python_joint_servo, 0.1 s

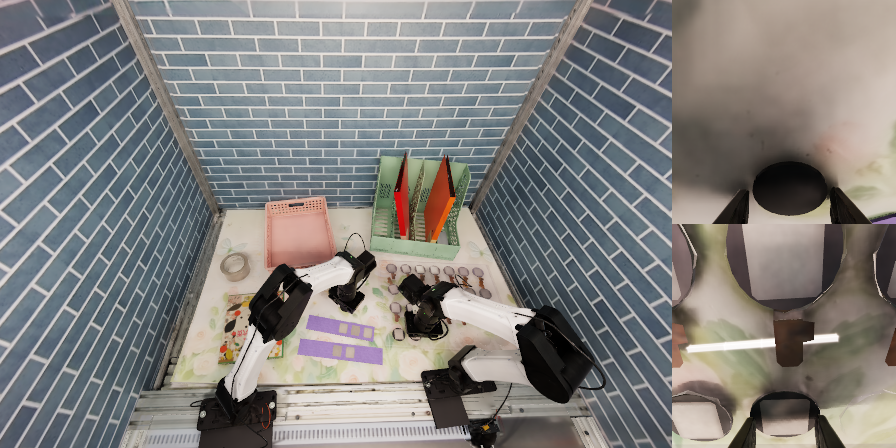R joints 29 71 31 -50 0 37, 141 -228 24, -1 -1 -100, -15 -99 1, 35. L joints -51 127 94 -58 0 -7, 260 -17 15, -1 2 -100, -70 -71 -1, 48. Camera -139 68 891, 66 -8 -75, -11 -99 1
right.servo_j([0.498, 1.235, 0.549, -0.877, -0.002, 0.645])
right.gripper.move(0.035)
left.servo_j([-0.893, 2.214, 1.643, -1.013, 0.000, -0.120])
left.gripper.move(0.048)

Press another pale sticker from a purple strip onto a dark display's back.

right.servo_j([0.586, 1.215, 0.653, -0.994, -0.002, 0.738])
right.gripper.move(0.036)
left.servo_j([-0.891, 2.188, 1.681, -1.075, 0.000, -0.118])
